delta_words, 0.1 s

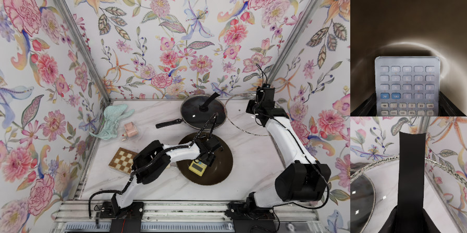R 414 607 559, 34 60 73, 92 -5 -39, 33. L 153 856 397, 21 93 32, 84 -1 -54, 80. Camera 885, -1 77 63, 100 1 0

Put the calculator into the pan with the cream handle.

R right 0 close 33 L right 1 up 3 away 2 tipaway 1 close 41
